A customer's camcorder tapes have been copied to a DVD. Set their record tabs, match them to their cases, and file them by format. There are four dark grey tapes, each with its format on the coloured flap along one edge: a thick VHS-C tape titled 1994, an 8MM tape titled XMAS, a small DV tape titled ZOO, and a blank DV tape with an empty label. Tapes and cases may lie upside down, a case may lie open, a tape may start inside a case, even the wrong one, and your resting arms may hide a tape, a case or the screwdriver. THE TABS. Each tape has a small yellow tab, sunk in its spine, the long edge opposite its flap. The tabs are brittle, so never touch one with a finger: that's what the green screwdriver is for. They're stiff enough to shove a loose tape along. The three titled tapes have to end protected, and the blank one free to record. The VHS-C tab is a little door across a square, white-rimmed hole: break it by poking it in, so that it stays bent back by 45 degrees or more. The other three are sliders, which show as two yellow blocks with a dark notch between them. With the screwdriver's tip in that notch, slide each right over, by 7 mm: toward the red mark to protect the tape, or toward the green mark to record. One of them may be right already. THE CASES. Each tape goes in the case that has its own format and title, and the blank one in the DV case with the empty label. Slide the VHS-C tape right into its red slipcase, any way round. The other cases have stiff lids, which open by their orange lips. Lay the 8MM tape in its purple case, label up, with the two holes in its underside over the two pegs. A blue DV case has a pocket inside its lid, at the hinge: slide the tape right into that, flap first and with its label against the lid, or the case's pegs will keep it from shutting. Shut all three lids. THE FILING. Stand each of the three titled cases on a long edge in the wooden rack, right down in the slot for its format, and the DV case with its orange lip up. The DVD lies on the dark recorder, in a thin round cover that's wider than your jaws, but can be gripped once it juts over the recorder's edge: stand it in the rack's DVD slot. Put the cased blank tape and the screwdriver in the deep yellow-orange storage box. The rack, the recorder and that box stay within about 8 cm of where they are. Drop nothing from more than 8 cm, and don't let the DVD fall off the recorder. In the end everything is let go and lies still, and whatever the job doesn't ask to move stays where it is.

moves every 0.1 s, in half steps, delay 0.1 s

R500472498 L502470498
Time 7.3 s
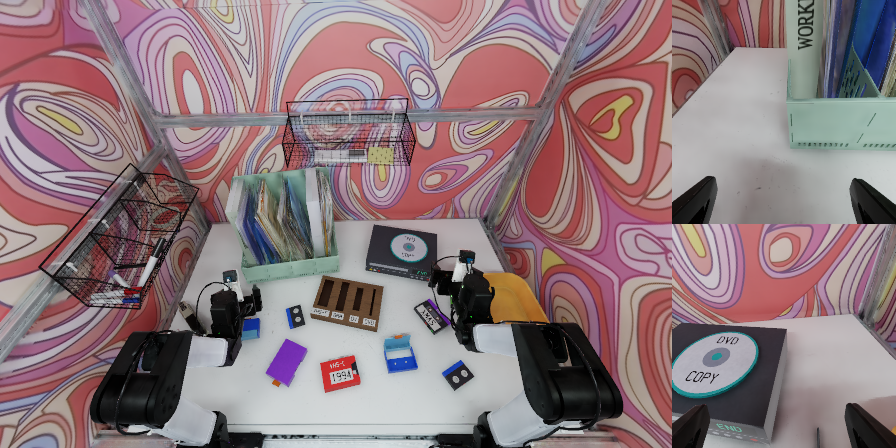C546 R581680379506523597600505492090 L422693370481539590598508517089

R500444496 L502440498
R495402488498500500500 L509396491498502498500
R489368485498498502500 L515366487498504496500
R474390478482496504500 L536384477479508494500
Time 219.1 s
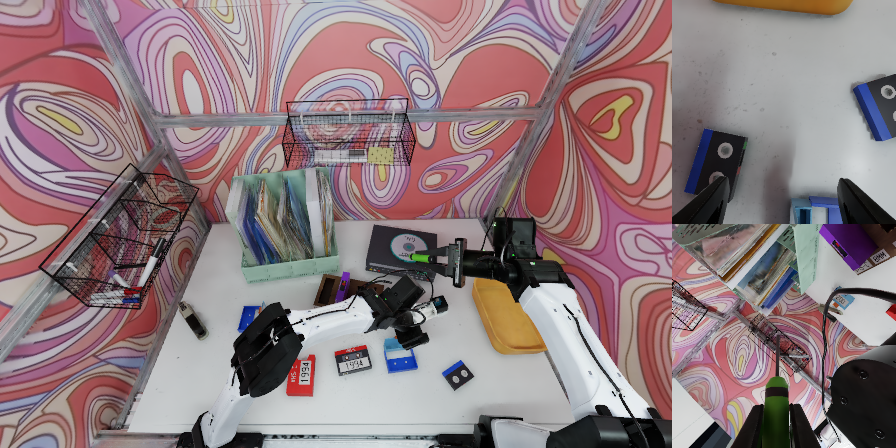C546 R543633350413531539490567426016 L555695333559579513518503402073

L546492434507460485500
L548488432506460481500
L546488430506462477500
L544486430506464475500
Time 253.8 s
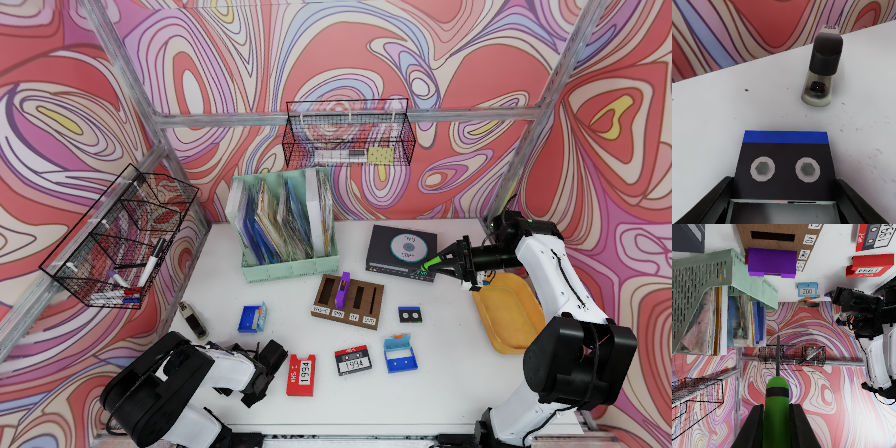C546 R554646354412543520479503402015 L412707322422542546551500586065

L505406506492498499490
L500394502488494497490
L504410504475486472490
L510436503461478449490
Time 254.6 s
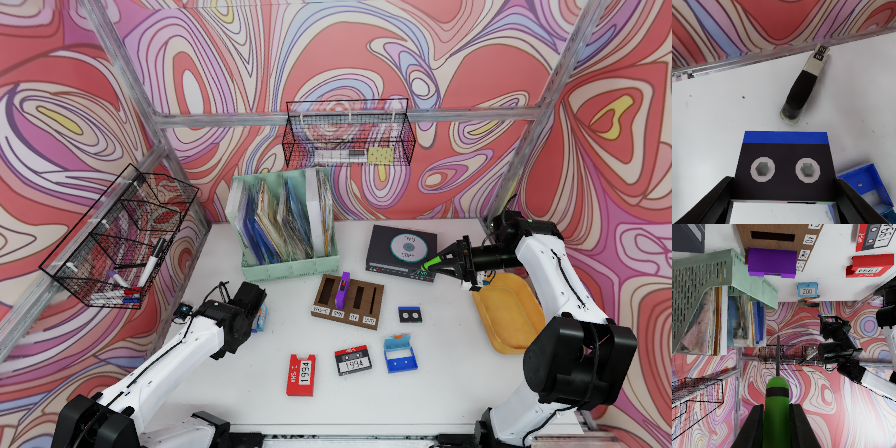C546 R554646354412543520479503402016 L415681331440575527532492594065

L587512551475504394490
L593520558478504391490
L595542558480502389490
L596552562480498389490
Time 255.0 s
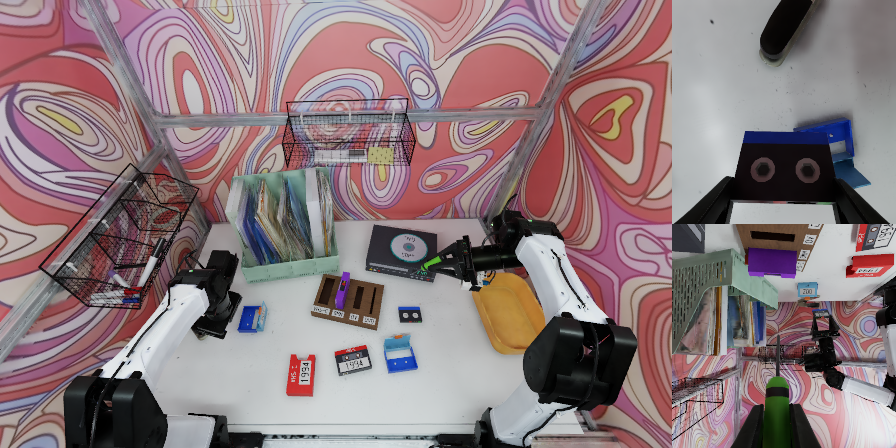C546 R554646354412543520479503402015 L423683339489599511521492597065

L588550567486494391490
L581536575495488392490
L567516576504486407490
L554502572511486419490
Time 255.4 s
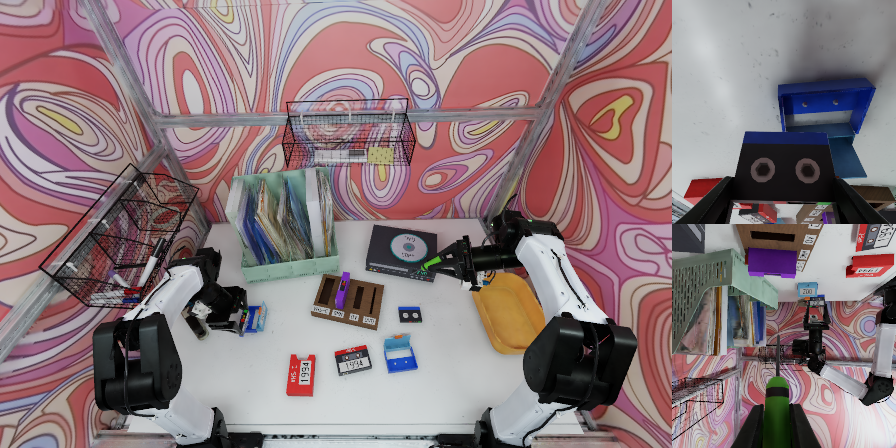C546 R554646354412543520479503402016 L431694346536593499508498600065

L541490557513494445490
L530484542513498465490
L523484532512500481490
L516488527511500487490
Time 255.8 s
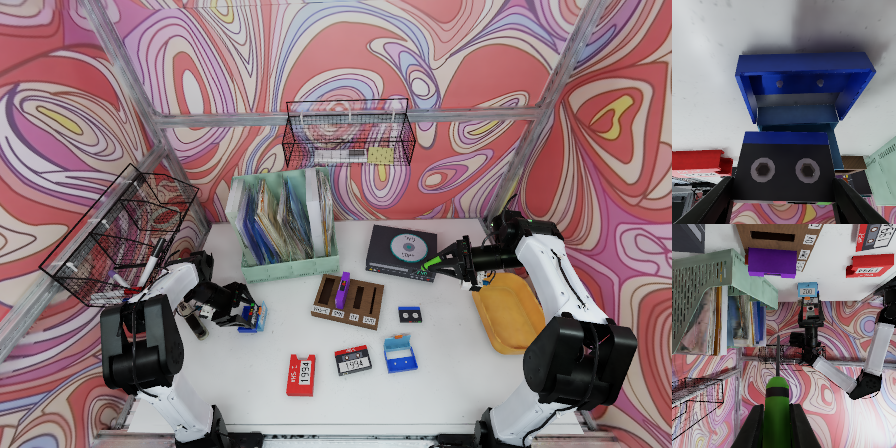C546 R554646354412543520479503402015 L434694350553585503503495600065

L512490523509500491490
L512492521507500491490
L510494517505500494490
L507498513
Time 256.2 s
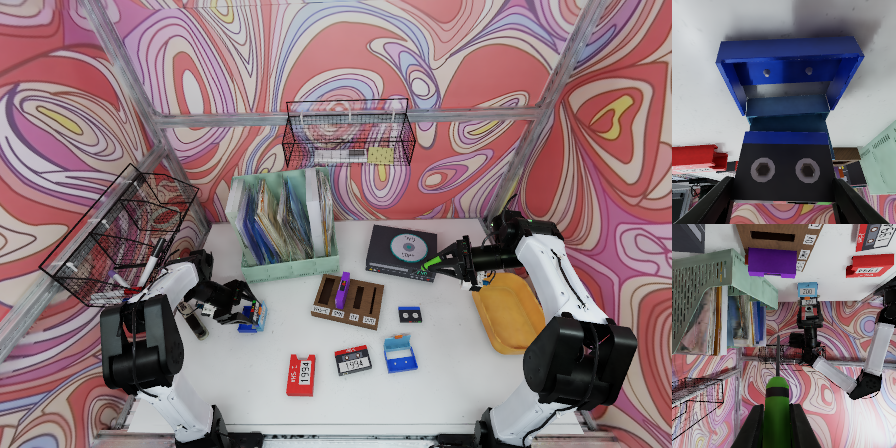C546 R554646354412543520479503402015 L436692352556582506503491600065

L505502506
hold
hold
hold
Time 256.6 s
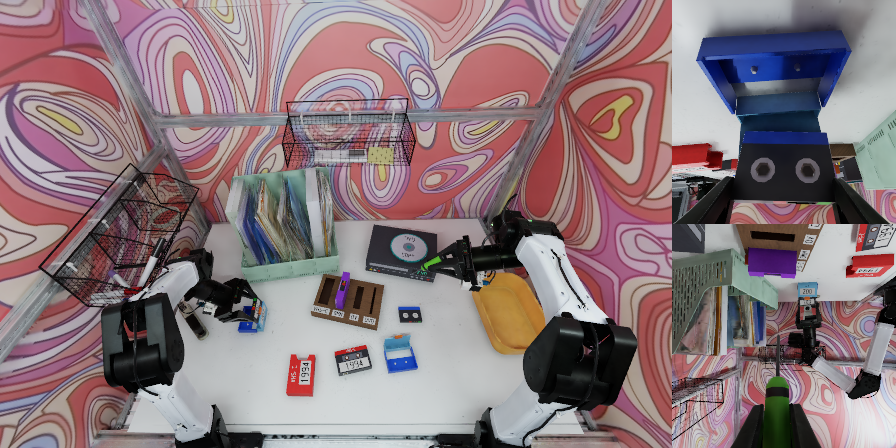C546 R554646354412543520479503402016 L436692353557582507503490599065

hold
L502506500500500502490
L504510500500502504490
L506514497
L508518495499500508490
L505524492497498508490
L503524488495498508490
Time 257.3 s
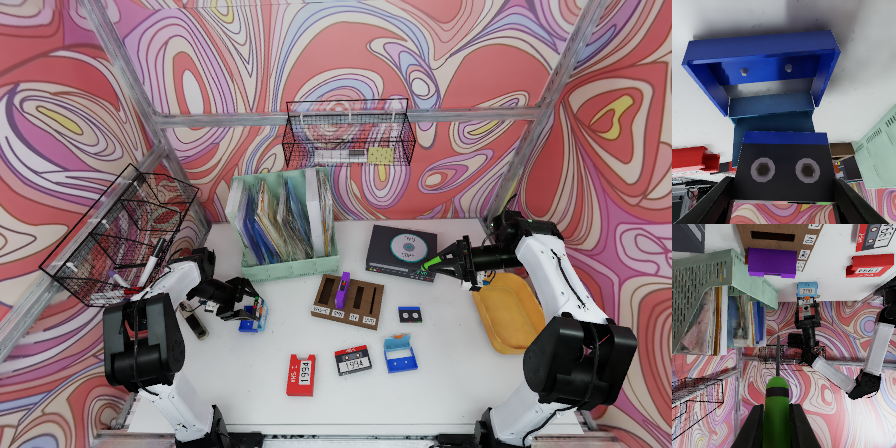C546 R554646354412543520479503402016 L437693354556582508504488599065

L499518488495498508490
L495514490497498506490
L497518488497498506490
L499522488496498504490
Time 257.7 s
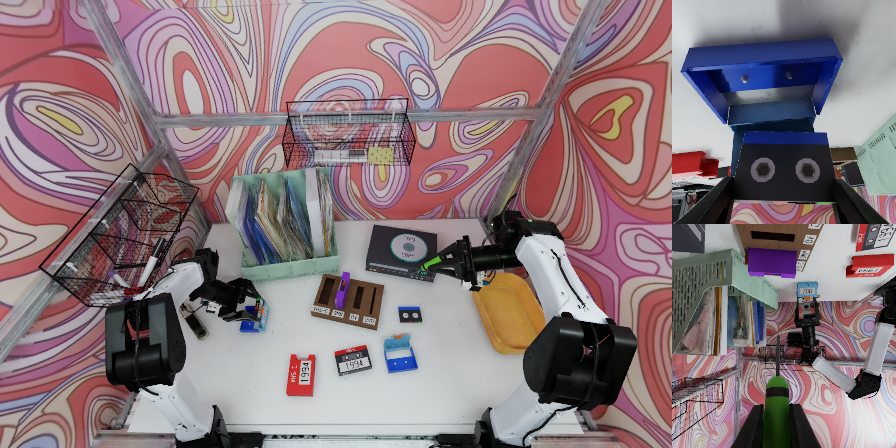C546 R554646354412543520479503402015 L437694354555583508504488599065

L499520486494498505490
L499514488496500504490
L499512488496500504490
L499512488496500504490
